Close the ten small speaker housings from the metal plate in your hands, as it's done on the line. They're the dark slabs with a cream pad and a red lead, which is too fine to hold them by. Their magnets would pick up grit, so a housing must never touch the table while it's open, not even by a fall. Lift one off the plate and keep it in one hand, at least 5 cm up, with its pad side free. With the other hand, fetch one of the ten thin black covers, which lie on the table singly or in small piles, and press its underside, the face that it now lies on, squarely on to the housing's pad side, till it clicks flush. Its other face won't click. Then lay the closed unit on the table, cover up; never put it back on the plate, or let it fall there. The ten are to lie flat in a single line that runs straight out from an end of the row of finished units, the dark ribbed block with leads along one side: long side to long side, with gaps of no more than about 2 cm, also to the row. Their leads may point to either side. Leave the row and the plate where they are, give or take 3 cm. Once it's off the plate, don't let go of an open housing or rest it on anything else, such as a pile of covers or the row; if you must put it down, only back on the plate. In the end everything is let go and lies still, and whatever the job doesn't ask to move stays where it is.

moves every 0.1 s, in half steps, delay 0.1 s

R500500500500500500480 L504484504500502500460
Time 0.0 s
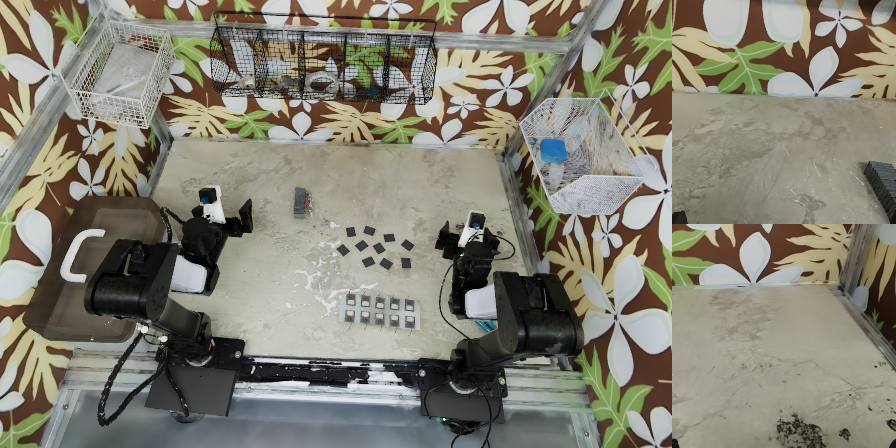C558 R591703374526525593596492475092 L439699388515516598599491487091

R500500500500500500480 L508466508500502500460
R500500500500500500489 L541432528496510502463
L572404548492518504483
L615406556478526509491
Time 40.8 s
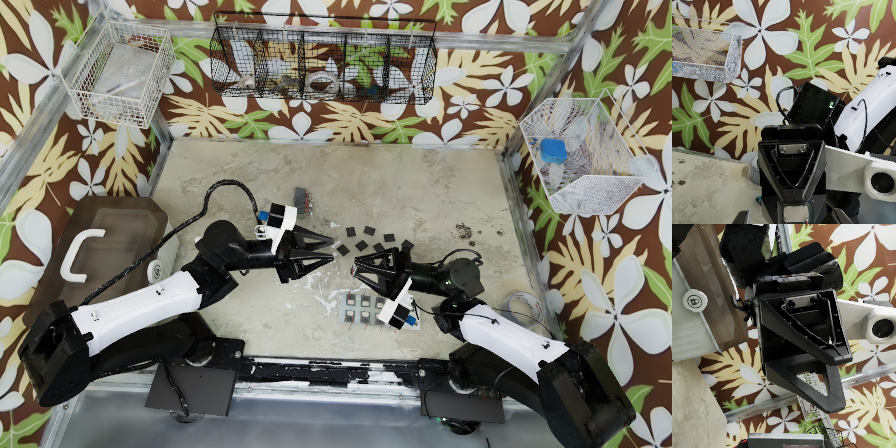C558 R514663324402482511520405523028 L505654328599488502499481402034

L498536490491508510500
L498532494491506510500
L498532496491504510500
L498530498490504508500
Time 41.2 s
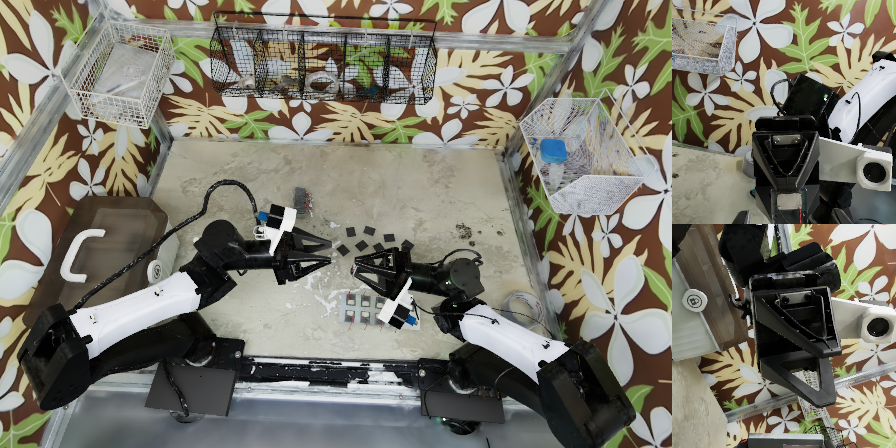C558 R514663324402482511520405523028 L504655327599490499497479402034

L498524498492502506500
L500514498
L500506498
hold
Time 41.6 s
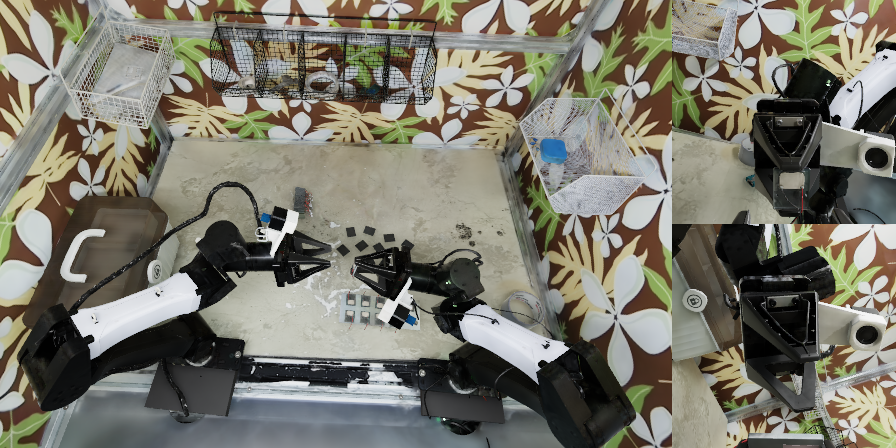C558 R514663324402482511520405523028 L504659327600493499497475403034

hold
hold
hold
hold
L488492507500498502514
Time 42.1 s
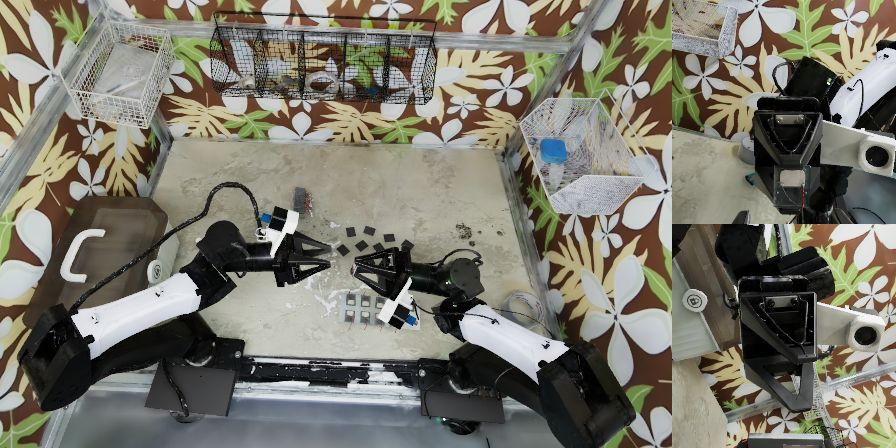C558 R514663324402482511520405523028 L504659327600493499497475403034

L475488515498496504514
L503480562487488521507
L537470600476482535500
L578484628471476554500
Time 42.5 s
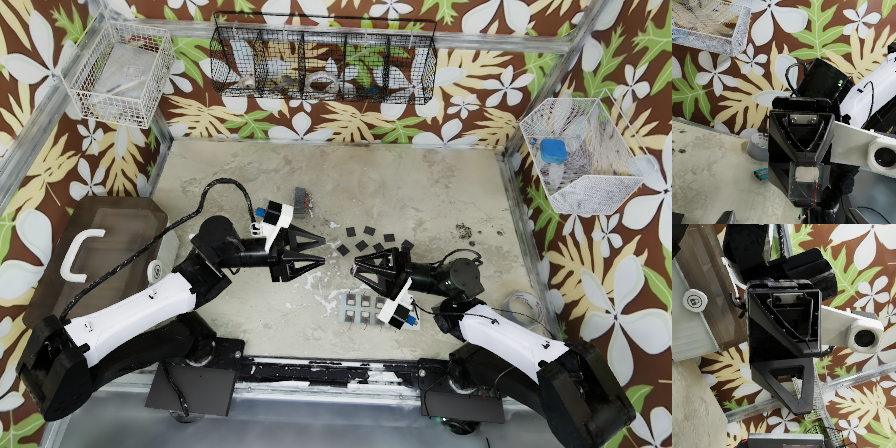C558 R514663324402482511520405523028 L502656332600497503502472404048

L599528643466470572500
L601594633467470592500
L596626615473474601500
L578658584483482611500
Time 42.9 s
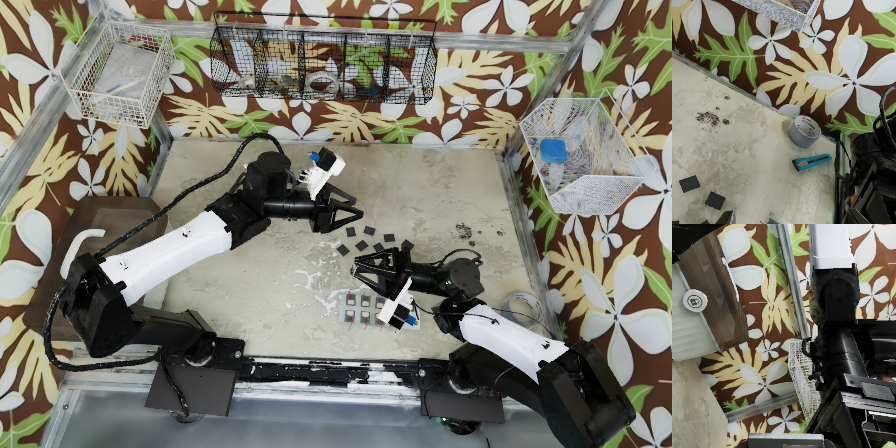C558 R514663324402482511520405524028 L520656354595530512524460412048

L559680563490490617500
L530696531496500622500
L509700514502508622500
L484700493506518618500
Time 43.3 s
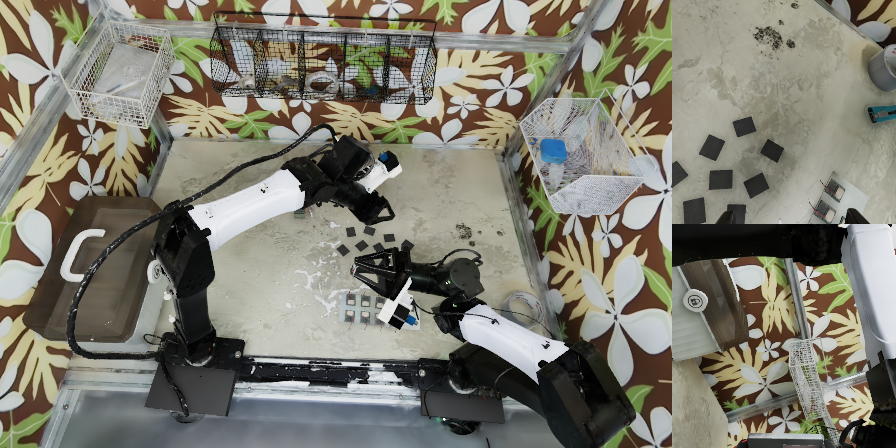C558 R514663324402482511520405524028 L535679365566574512545473415048

L469694484508524614500
L455666482504522590500
L451636488501516568500
L452590494498510544500
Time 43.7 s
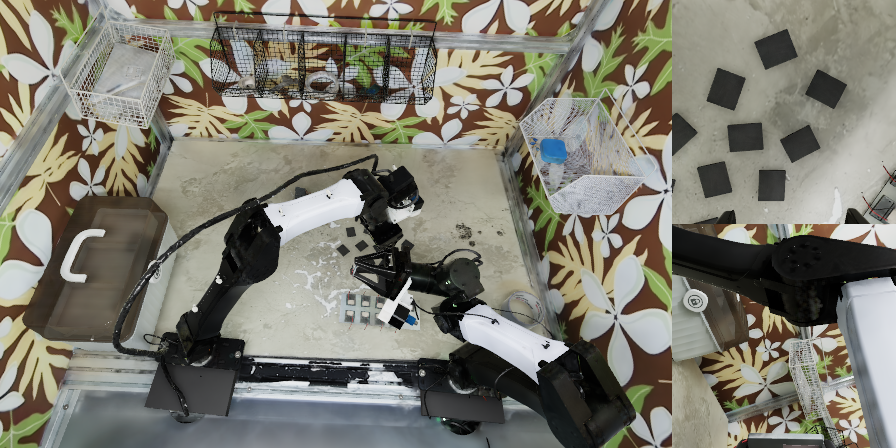C558 R514663324402482511520405524028 L537707362525597507544496410048

L470558501499506528500
L482532505501506518500
L490520504501504512500
L490514504500504510500
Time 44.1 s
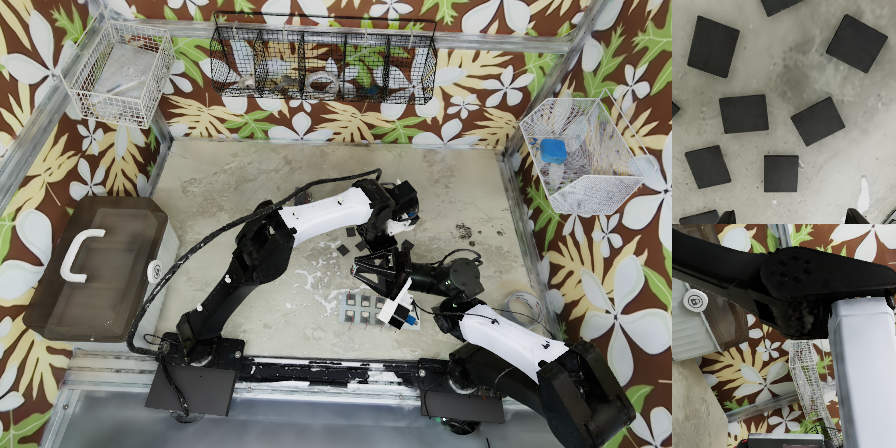C558 R514663324402482511520405524028 L533715361513599506542500409048

L490514502500504508500
L490514502500504508500
L490514502500504508500
L492514500500502508500
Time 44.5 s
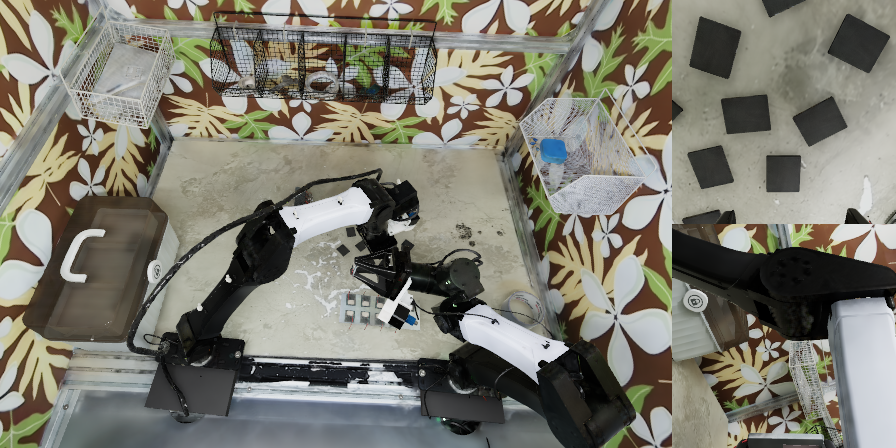C558 R514663324402482511520405524028 L533715361512599506541501409048

L494512500498502506500
L496506500
hold
L500496500
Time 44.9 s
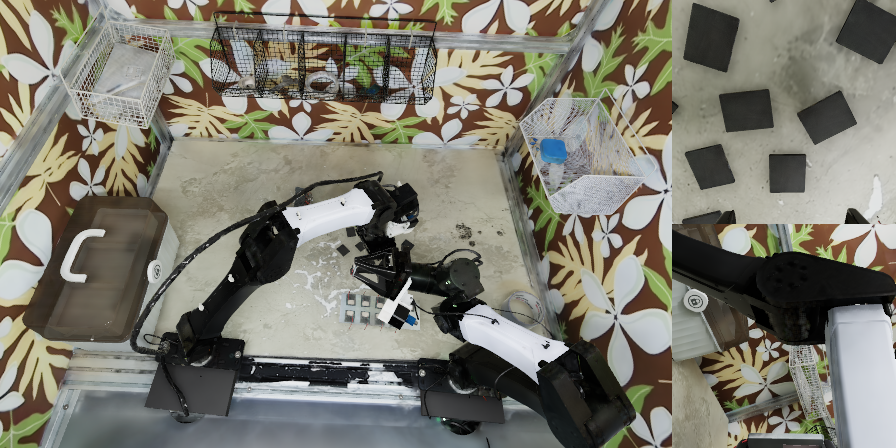C558 R514663324402482511520405524028 L532717361509599505540501408048

L502496502
L502496502
L502496502
hold
hold
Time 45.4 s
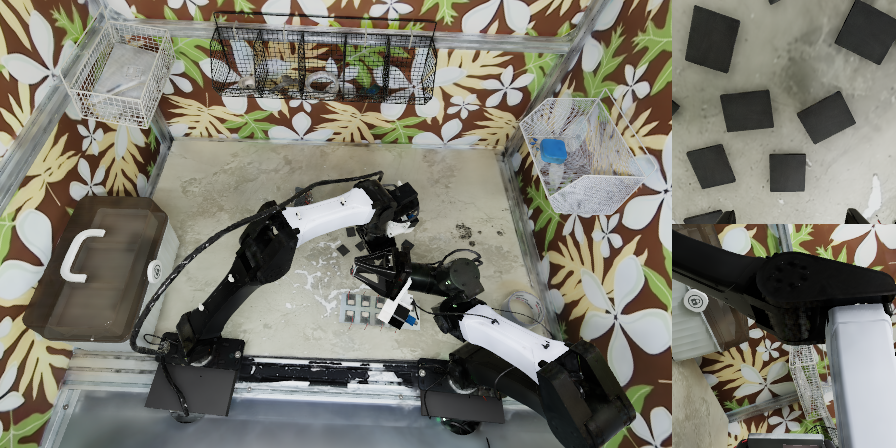C558 R514663324402482511520405524028 L532717361509599506539501408048

hold
L496516498498500504492
L490532497496502506492
L486552493495502510500
L482568491493502514500
L482570491491500514500
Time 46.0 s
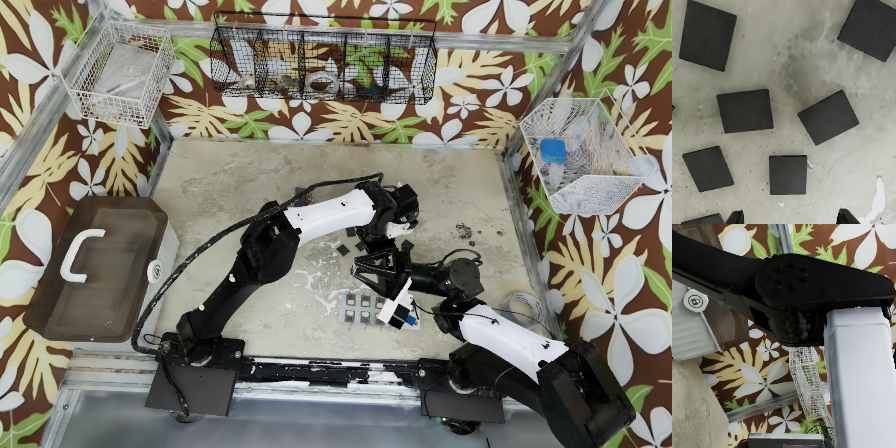C558 R514663324402482511520405524028 L531719361507600504539501408040

L484564491493500514500
L486548493495500510500
L490534495496500506500
L490528495496500506500
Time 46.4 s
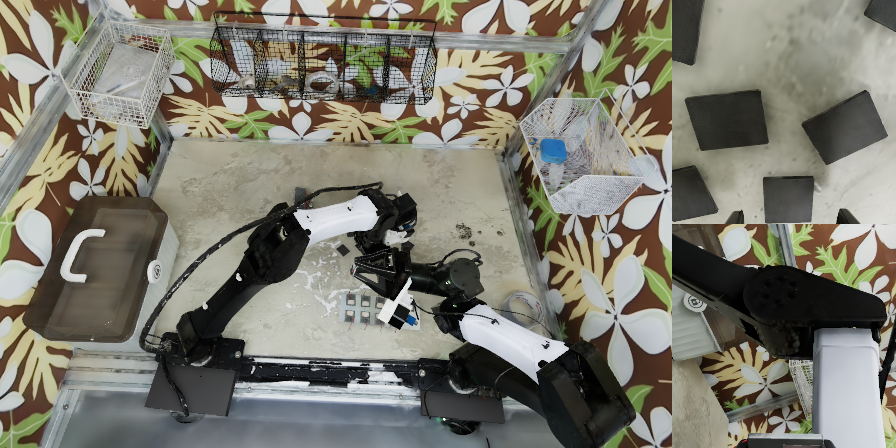C558 R514663324402482511520405524028 L530727360502600501539500408040

L490528495496500506500
L490530495496500506500
L490528495496500506500
L492524496
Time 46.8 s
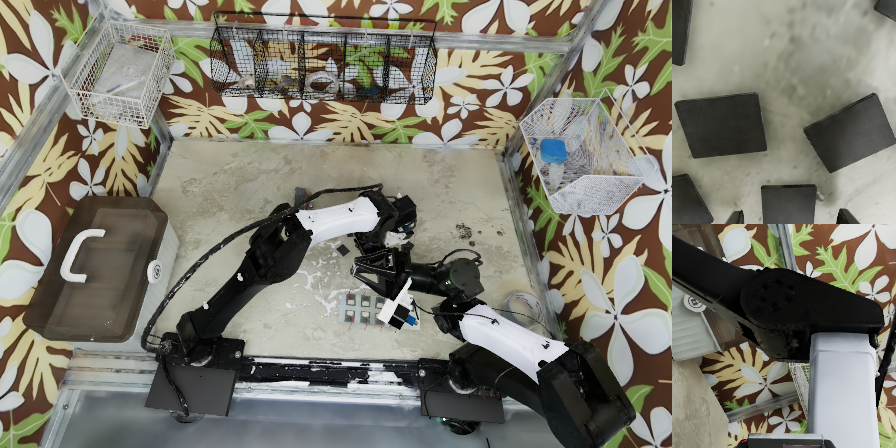C558 R514663324402482511520405524028 L529729360500600500539500408040

L492524496
L492520496
L494518496
L492518496
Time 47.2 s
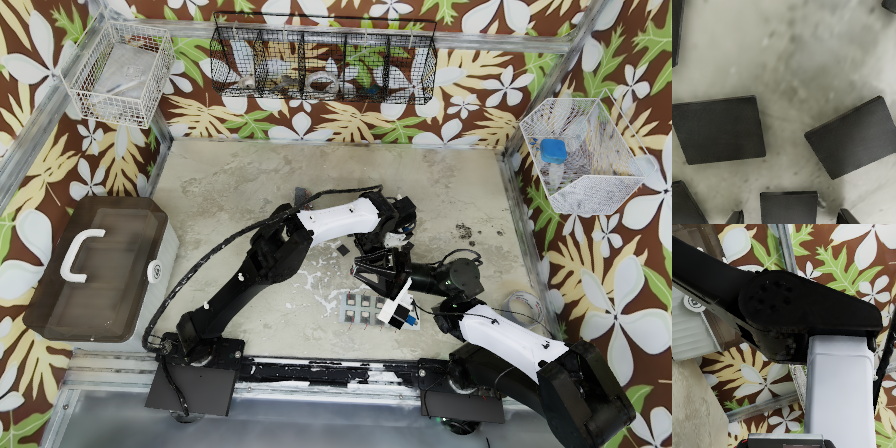C558 R514663324402482511520405524028 L529730360500600500539500408040

L492518496
L492518496
L492516496
L494512496
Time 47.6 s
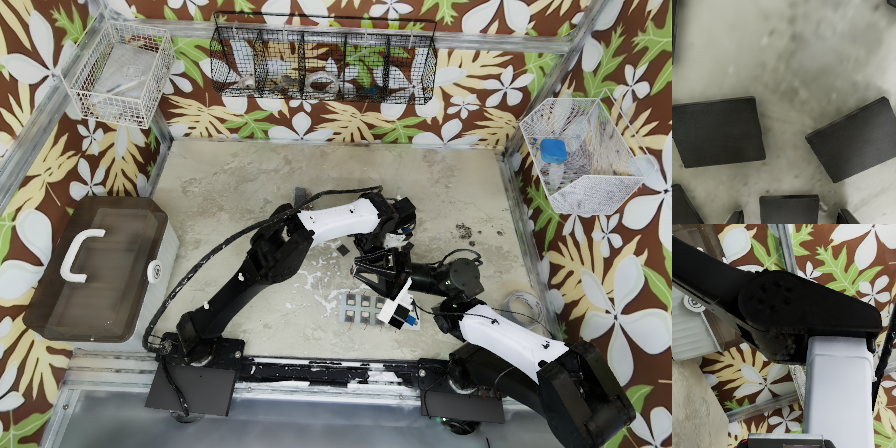C558 R514663324402482511520405524028 L529731360500600500539500408040

L494512496
L494512496
L494512496
L494512498
L494512496
L494512496
L494512496
L494512496
L494512498
L494512498500500502484
L494510496500500502484
L494512496498500502492
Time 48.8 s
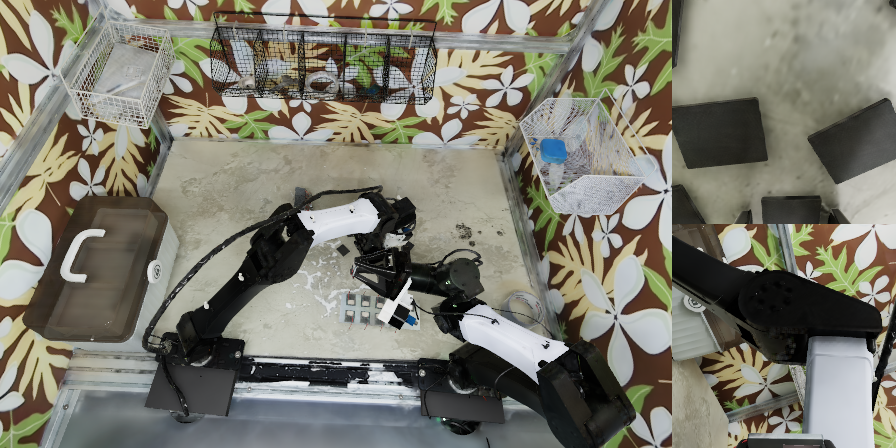C558 R514663324402482511520405524028 L529731360500600500539500408029

L492512494
L492510494
L492510496
L492510496498500504495
L492510496498500504495
L492510496
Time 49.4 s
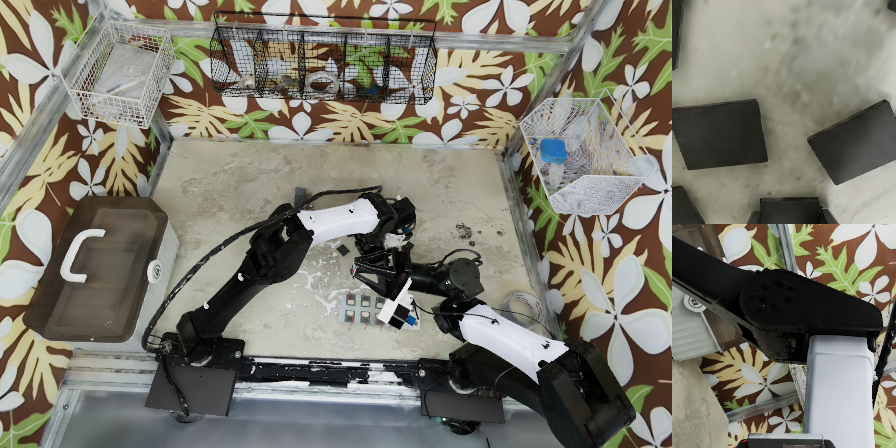C558 R514663324402482511520405524028 L529731360500600501539500408023

L492510494
L492510494
L496494498500500500487
L500478500502500496487
L506428504503498488488
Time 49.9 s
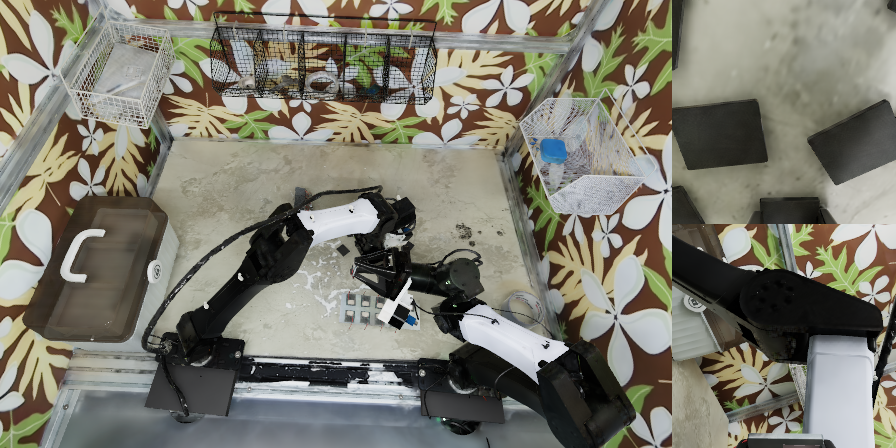C558 R514663324402482511520405524028 L529731360500600501539500408022

L510378507505498482490
L504320510502492464490
L505266514501488444490
L494234506500486424490
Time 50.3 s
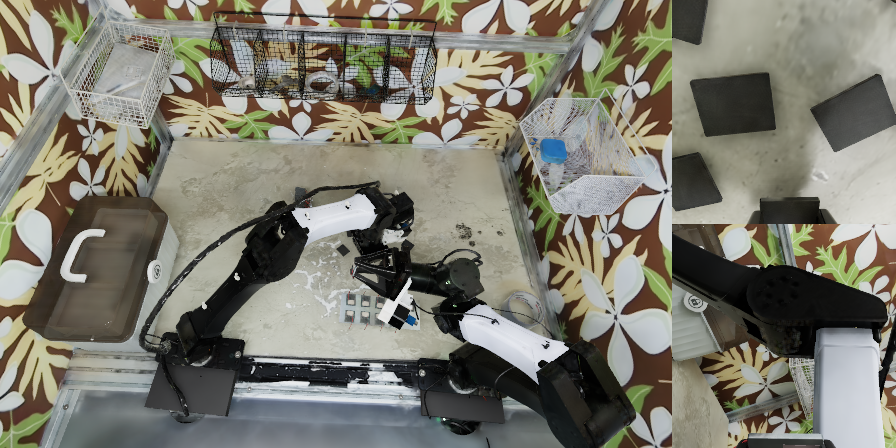C558 R514663324402482511520405524028 L528723361504600500541498409022

L480238491498486414490
L466266468495492408490
L466284454497498402490
L459298434503506396490
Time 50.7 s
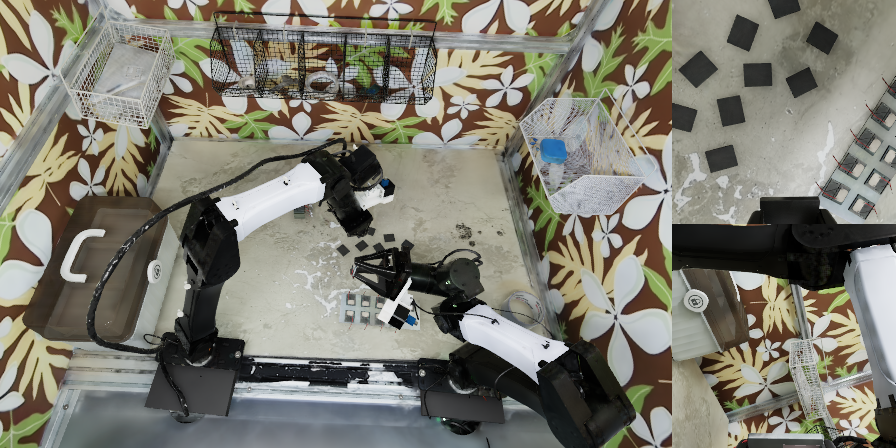C558 R514663324402482511520405524028 L519690360539592501545482413022

L452298420510510387490
L443318395520520385490
L438334377528528382490
L447374366537538390490
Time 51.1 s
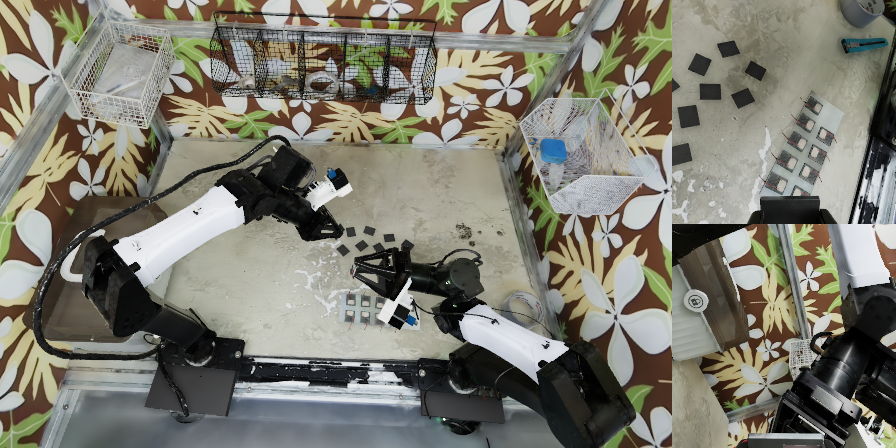C558 R514663324402482511520405524028 L505672347575566502533464413022

L457404364541542398490
L499422398538538422490
L535428430533530442490
L550420465528520459490
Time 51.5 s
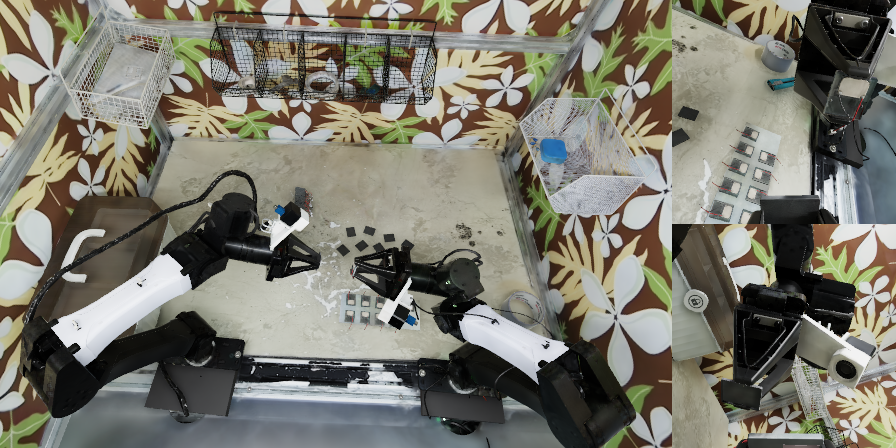C558 R514663324402482511520405524028 L498670329595532496508467406022

L547434480520512469490
L526444495515502477490
L512440497515498479490
L506444496513500481490
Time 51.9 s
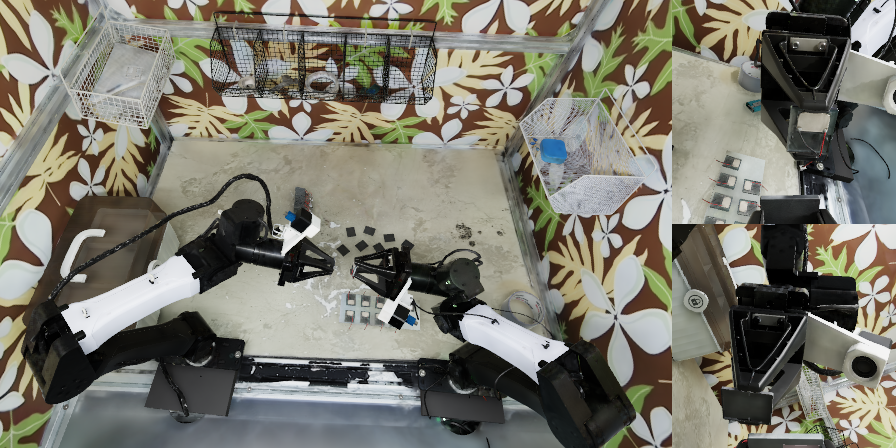C558 R514663324402482511520405524028 L504668326596525491499471404022

L502450494511500483490
L502452494509502484490
L502452492509502486490
L500458492509502488490
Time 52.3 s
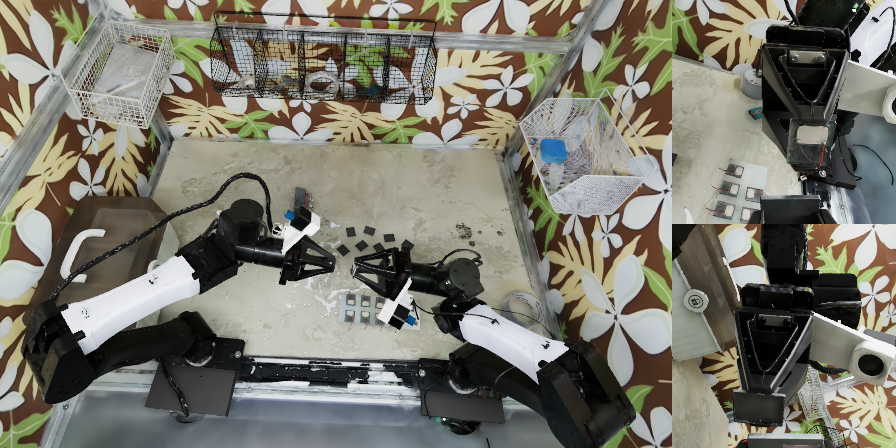C558 R514663324402482511520405524028 L505666327597523492499472404022

L500466494507502490490
L500474498506500494490
L502484500
L502490500
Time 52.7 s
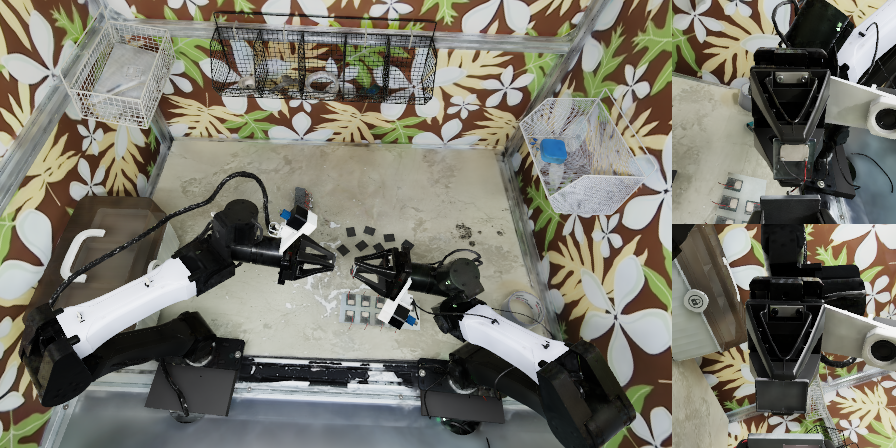C558 R514663324402482511520405524028 L505663326598519492497475403022

L500492502
hold
hold
hold
